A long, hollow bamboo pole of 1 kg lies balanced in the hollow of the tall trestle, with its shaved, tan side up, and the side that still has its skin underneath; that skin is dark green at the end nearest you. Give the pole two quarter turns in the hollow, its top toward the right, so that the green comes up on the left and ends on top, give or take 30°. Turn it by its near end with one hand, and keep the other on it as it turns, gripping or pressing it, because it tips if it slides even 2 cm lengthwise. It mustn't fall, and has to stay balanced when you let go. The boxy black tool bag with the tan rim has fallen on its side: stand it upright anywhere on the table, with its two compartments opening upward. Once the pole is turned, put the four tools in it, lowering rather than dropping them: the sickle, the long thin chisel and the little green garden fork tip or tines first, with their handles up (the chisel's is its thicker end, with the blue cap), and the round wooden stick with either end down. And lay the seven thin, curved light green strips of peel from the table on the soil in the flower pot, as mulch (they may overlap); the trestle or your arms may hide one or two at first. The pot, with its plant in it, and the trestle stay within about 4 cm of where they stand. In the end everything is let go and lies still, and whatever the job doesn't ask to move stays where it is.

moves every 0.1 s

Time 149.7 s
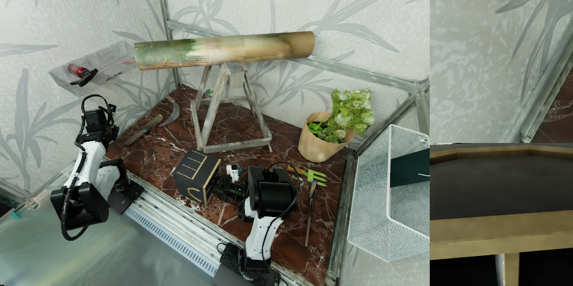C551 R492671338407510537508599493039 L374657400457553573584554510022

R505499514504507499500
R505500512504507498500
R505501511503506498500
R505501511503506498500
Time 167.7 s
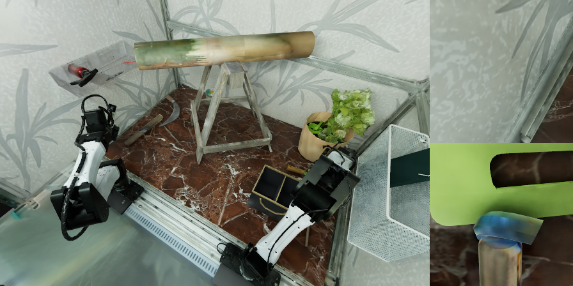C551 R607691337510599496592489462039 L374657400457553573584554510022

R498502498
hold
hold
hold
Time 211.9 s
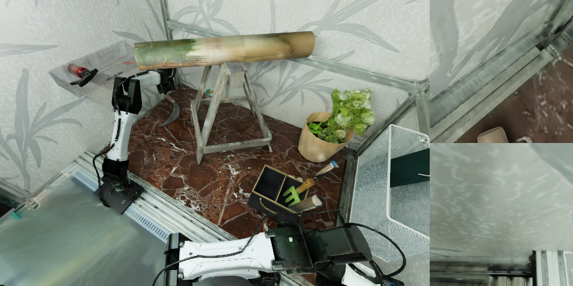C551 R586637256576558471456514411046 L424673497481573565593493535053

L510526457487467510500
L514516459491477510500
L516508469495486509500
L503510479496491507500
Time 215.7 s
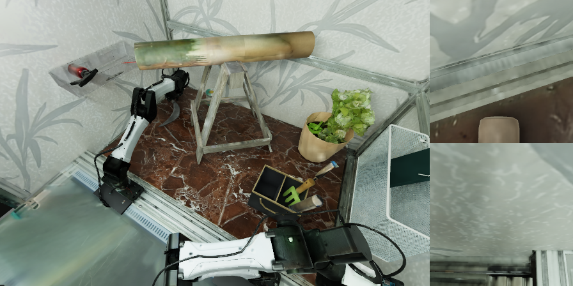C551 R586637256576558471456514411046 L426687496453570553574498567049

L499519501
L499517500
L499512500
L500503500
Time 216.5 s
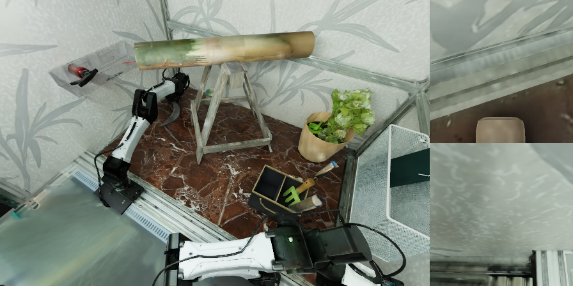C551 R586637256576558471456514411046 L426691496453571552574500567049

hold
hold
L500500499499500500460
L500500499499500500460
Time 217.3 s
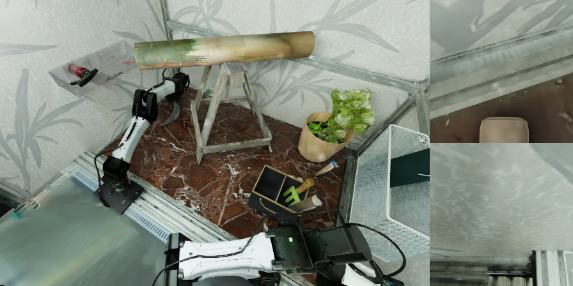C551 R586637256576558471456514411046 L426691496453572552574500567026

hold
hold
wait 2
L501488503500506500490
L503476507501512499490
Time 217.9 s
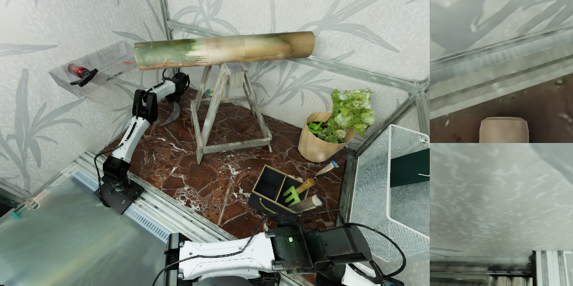C551 R586637256576558471456514411046 L426691496453571552575500567026

L503466511504526499490
L503455515507538498490
L499453507508542498490
L497453502510542499490
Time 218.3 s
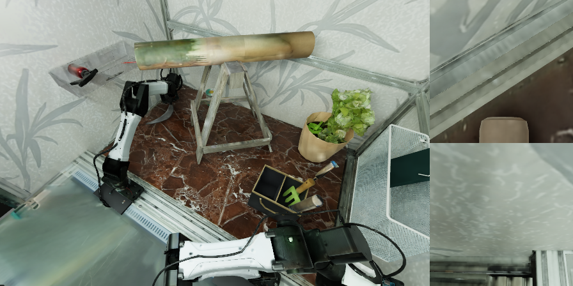C551 R586637256576558471456514411046 L423691493466575557588504547026

L499451491513538498490
L503450481513536498490
L509449472512527498490
L513447469512519497490
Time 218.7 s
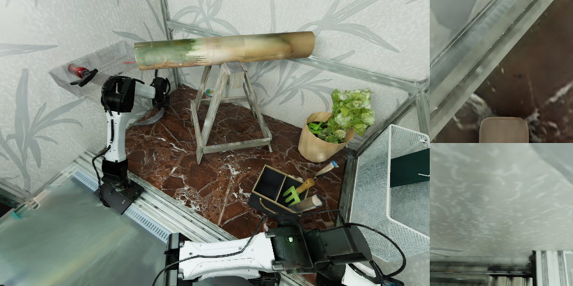C551 R586637256576558471456514411046 L418689479486578561598505517026

L519445468512512496490
L521447465511508496490
L533445460512507494490
L541443456513507492490
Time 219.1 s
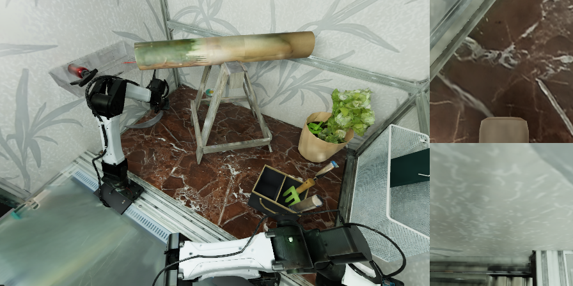C551 R586637256576558471456514411046 L424681464492577563600503509026

L546439452515508488490
L547437451517508485490
L546438448518508482490
L546440447518509480490
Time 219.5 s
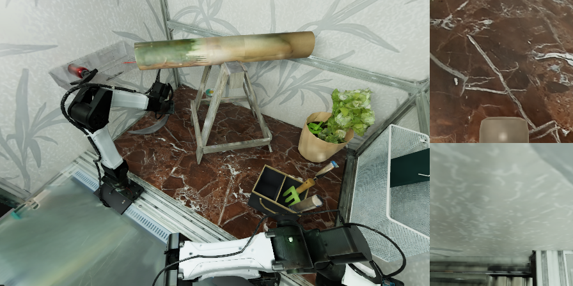C551 R586637256576558471456514411046 L439668445506571570600493497026

L545442446518510478490
L543443446518511477490
L540442446517512476490
L539441445517513475490
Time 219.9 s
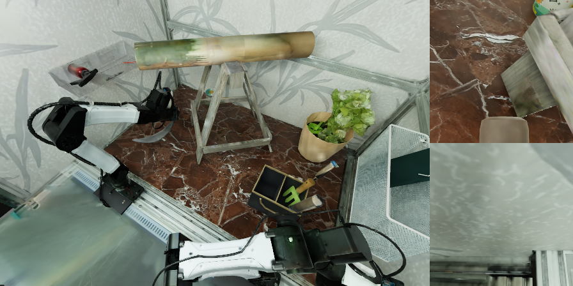C551 R586637256576558471456514411046 L452658427525562574597481484026

L537438446516514474490
L535437446516514473490
L533434447515515473490
L532433446514515472490
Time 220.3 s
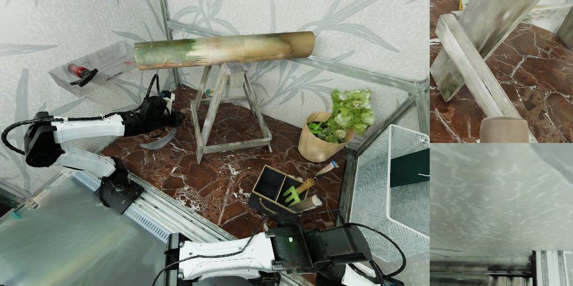C551 R586637256576558471456514411046 L464645407548548574587467464026

L531430446512516471490
L531428446511517471490
L531427446509517470490
L533424445507518470490
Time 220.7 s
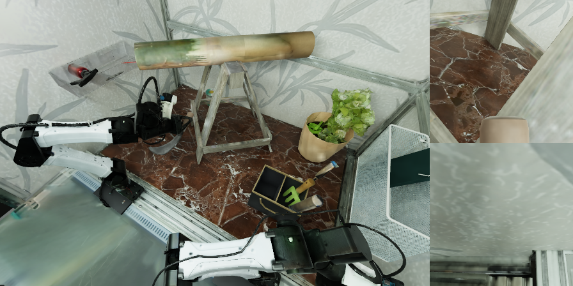C551 R586637256576558471456514411046 L476631386571531563569455443026

L537418444505519468490
L539410444504519466490
L544409446503519466490
L547413446501519467490
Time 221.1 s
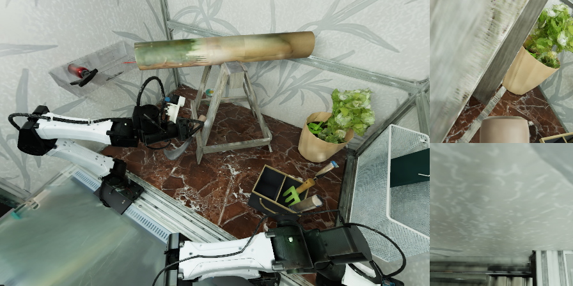C551 R586637256576558471456514411046 L491617368587517546548447430026

L551418448500519468490
L553419449499519467490
L556421451499519467490
L557422452499520466490
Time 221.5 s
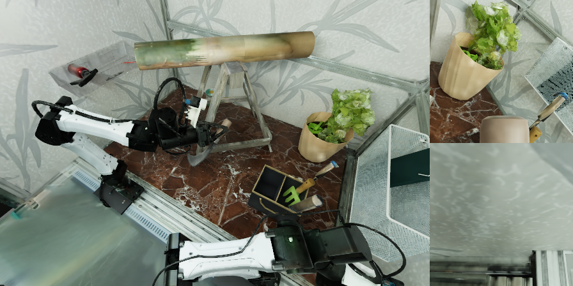C551 R586637256576558471456514411046 L513608354595506532529442424026

L556424455499519466490
L554426457499519466490
L549428459499518467490
L544430460499518467490
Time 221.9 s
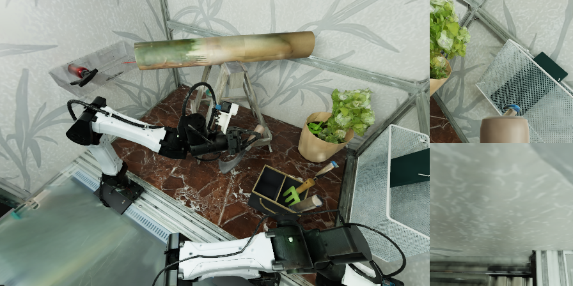C551 R586637256576558471456514411046 L536603343598493518510439422026

L536431463498517467490
L531432464498517468490
L524435466498516468490
L519437467498516468490
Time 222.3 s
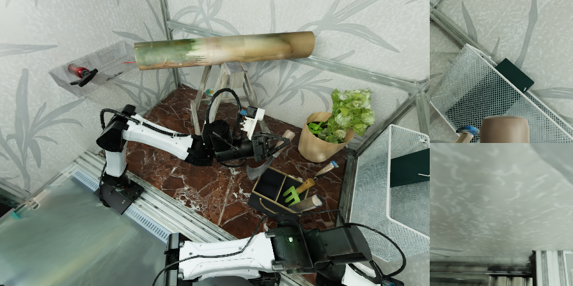C551 R586637256576558471456514411046 L552600335598481509495437422026

L512442469499515469490
L507446470499514470490
L499454475499512472490
L494458478499511473490
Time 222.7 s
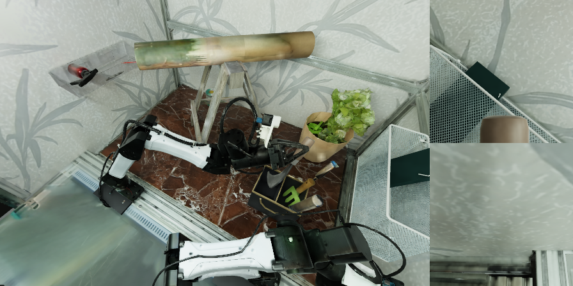C551 R586637256576558471456514411046 L564599328595468500479438424026

L488465484499509478490
L485469488499507481490
L481463491499506482490
L479458492499506482490
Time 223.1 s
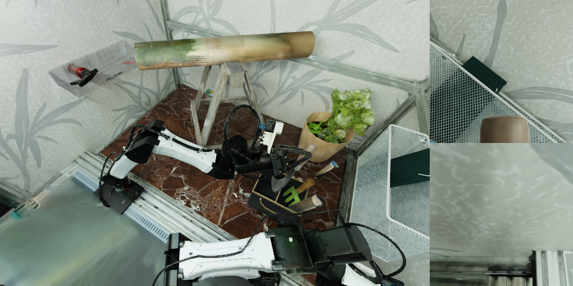C551 R586637256576558471456514411046 L566603326594465498476439425026

L479458492499506483490
L480460492500506484490
L481461492500505484490
L481461492500505484490
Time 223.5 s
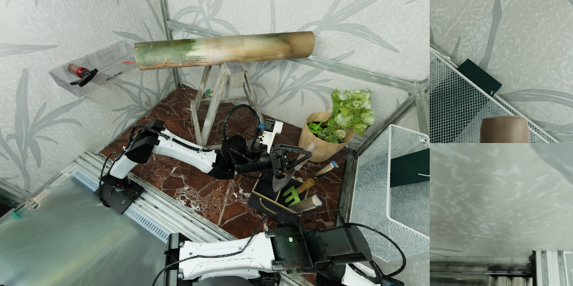C551 R586637256576558471456514411046 L565601326593463497473439425026

L482463494499505485490
L484467496499503487490
L486472499499502489490
L489476501499500492490
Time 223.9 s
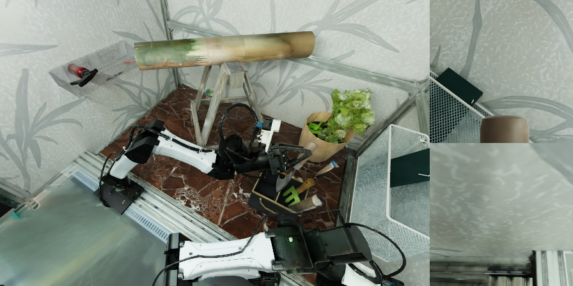C551 R586637256576558471456514411046 L563596324589455494466442426026

L491481502499500494490
L494486502499500496490
L495489502
L496491502
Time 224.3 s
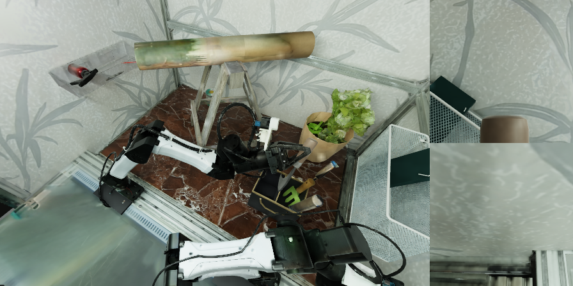C551 R586637256576558471456514411046 L562594324588452493463443427026

L497492502
L498493501
L498494501
L499497501
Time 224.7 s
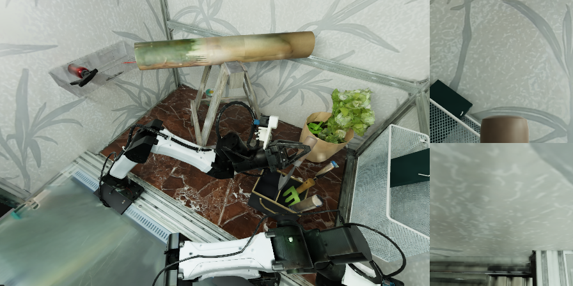C551 R586637256576558471456514411046 L561592324587451494462443427026

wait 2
L502502501
L502502501
L502502500
L501502499
L502503500
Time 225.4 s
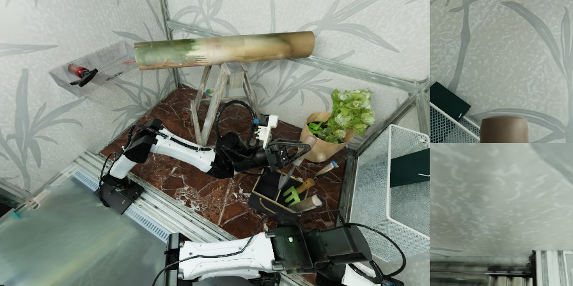C551 R586637256576558471456514411046 L561592324587451494462443427026

L501503500
L501502500
L501502500
L501502500
L501509502
L501517503499500499490
L505528507498501500490
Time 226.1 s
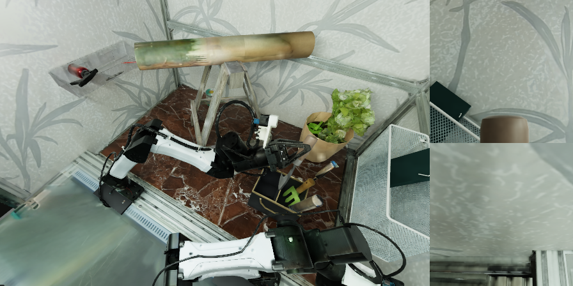C551 R586637256576558471456514411046 L561592324587451494462443427026

L510539508497502502490
L515552510497502505490
L520564513498501507490
L521573512499500508490
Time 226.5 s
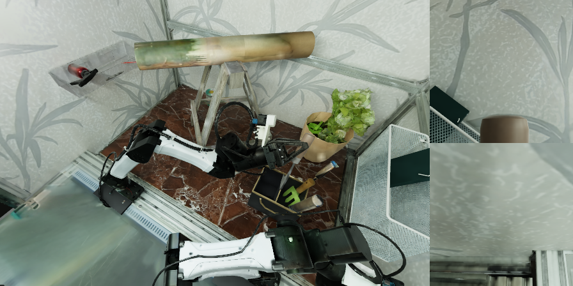C551 R586637256576558471456514411046 L561594327585448495459441430026

L520576509500500507490
L515573504500500506490
L511567502501501505490
L507561500502500504490
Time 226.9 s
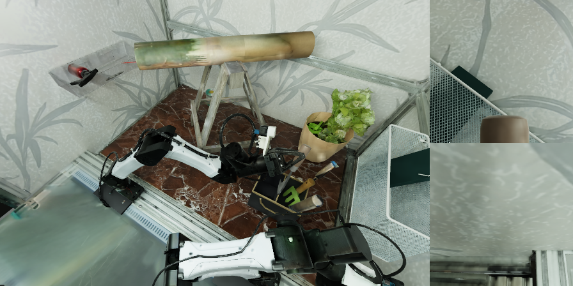C551 R586637256576558471456514411046 L565608328587451495462440430026

L505557499502500502490
L503555498503500502490
L503555496504500502490
L503554495505500504490
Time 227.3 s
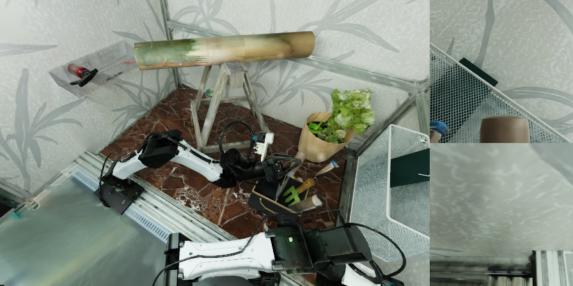C551 R586637256576558471456514411046 L564614328586449494460441430026

L503552495504500504490
L504550495504499505490
L505549496503499505490
L505546498503499506490
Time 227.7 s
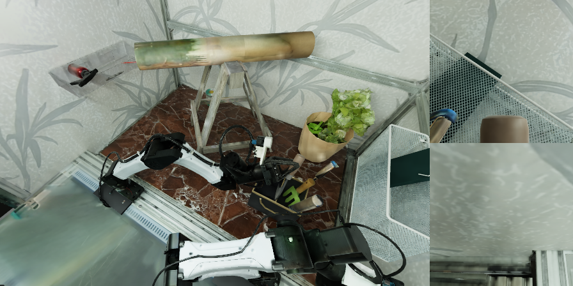C551 R586637256576558471456514411046 L565618328586449494460442429026

L505543499503499506490
L504539500502499506490
L504538499502500505490
L504539499502500506490
L505539499502500506490
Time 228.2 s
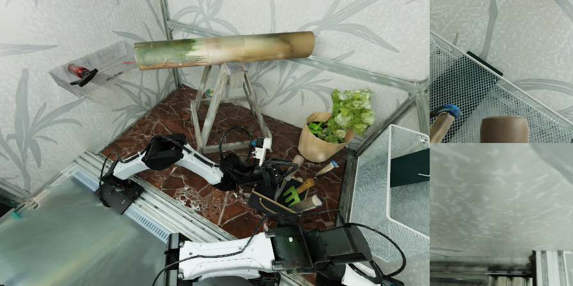C551 R586637256576558471456514411046 L564621328586449494461442428026

L505536499502500506490
L504525499502500504490
L501509499
L499496499
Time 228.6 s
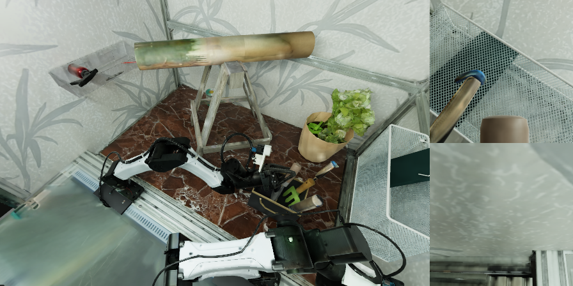C551 R586637256576558471456514411046 L566630328588454493464442427026

L499496500
L499496500
L499496500
L499496500
L499496500
L499496500
L499497500
L500497500
L500497500
L500497500
L500497500
L500497500
L500497500
L500497500
L500498500
L500498500
L500497500500500500531
L500498500500500500531
L500498501500500500526
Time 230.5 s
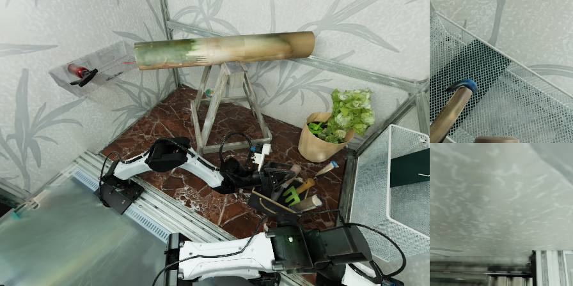C551 R586637256576558471456514411046 L565627328587451493462443427055

L503506500500500503500
L504510500500500505500
L504510499500500505500
L504510500500500505500
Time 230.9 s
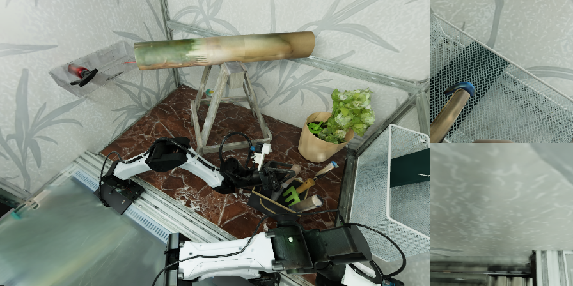C551 R586637256576558471456514411046 L565627328586450493461443428056

L504508500501500504500
L502506500500500503500
L501504500
L500502500
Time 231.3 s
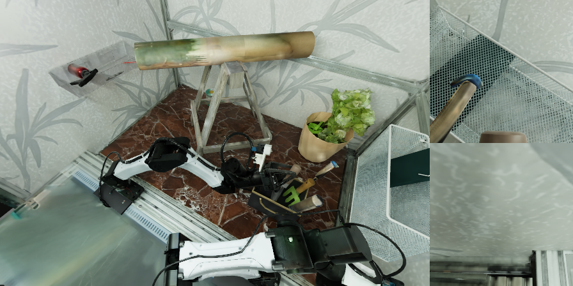C551 R586637256576558471456514411046 L566629327588453493463442428056

hold
hold
hold
hold
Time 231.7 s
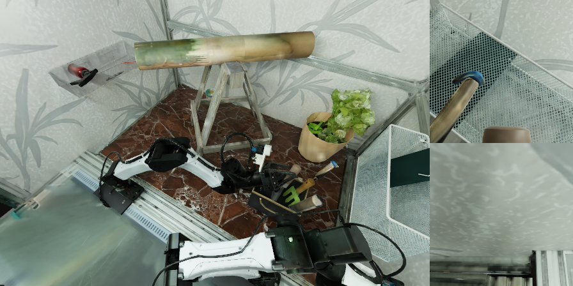C551 R586637256576558471456514411046 L566629327588453493463442428056

L499498500
L499498500
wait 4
L494499503502502502500
L488498506504505505500
L485496507506505508500
L485493511506505510500
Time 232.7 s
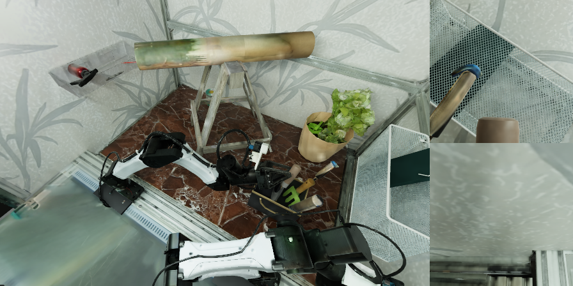C551 R586637256576558471456514411046 L562629328590458489464441427056

L483497512508502515500
L481505510510501521500
L471512507514498528500
L462516505518495534500
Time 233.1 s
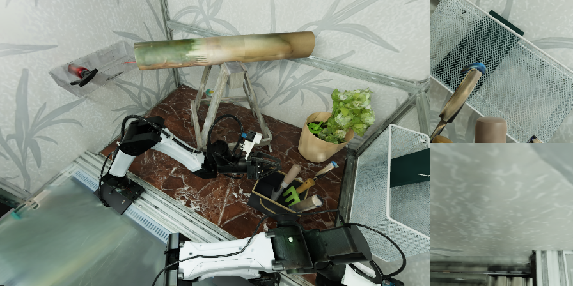C551 R586637256576558471456514411046 L551625332596478486475442423056

L455517504519493532500
L453517503519492529500
L462516501515493520500
L472515497511496514500
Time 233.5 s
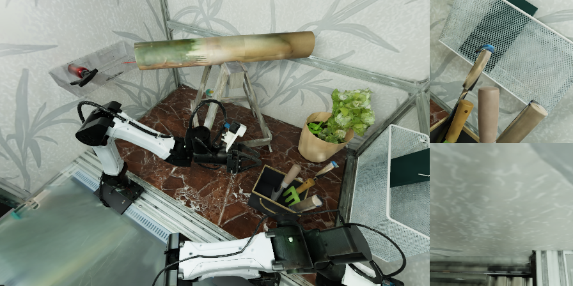C551 R586637256576558471456514411046 L535619332599498489490450414056

L487518498507497510500
L497519501505497508500
L502517503503498506500
L503514502503498504500
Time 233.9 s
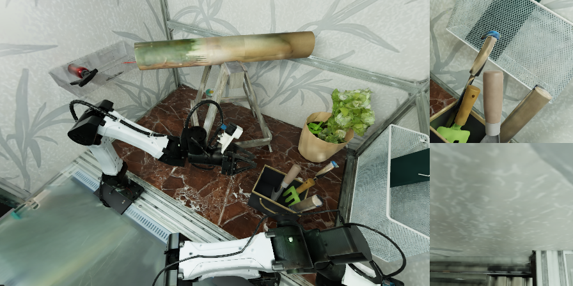C551 R586637256576558471456514411046 L532621332599504491494452413056

L503511501502499503500
L503510501502499502500
L503509501
L503509501
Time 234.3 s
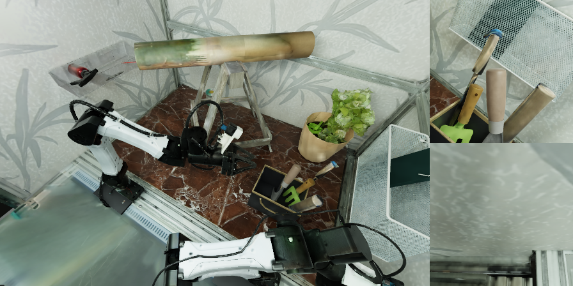C551 R586637256576558471456514411046 L532622332600505491495453412056

L503508500
L503508500
L503507500
L502505500
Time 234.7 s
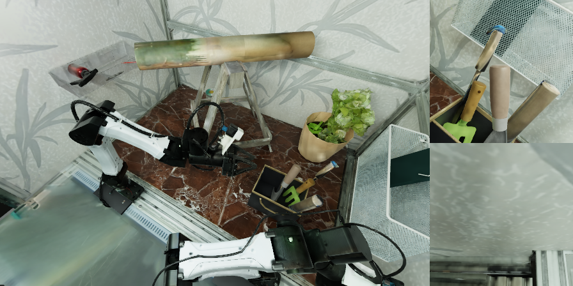C551 R586637256576558471456514411046 L533623332599506492495453412056

L501502500
hold
hold
hold
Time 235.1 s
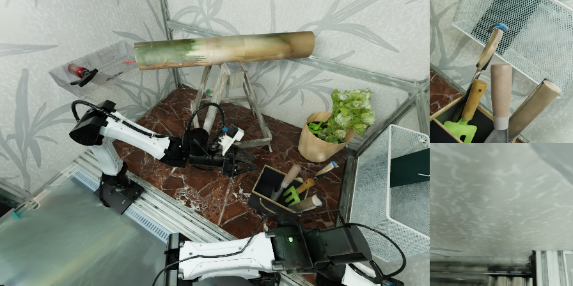C551 R586637256576558471456514411046 L533624332599506492496453412056

hold
hold
hold
hold
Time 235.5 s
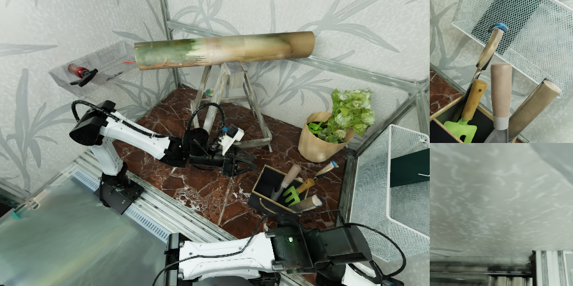C551 R586637256576558471456514411046 L533624332599506492496453412056

hold
hold
hold
hold
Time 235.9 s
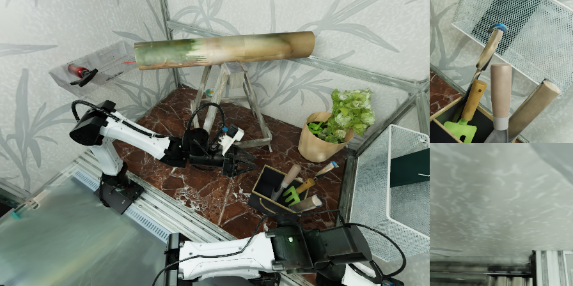C551 R586637256576558471456514411046 L533624332599506492495453412056

done
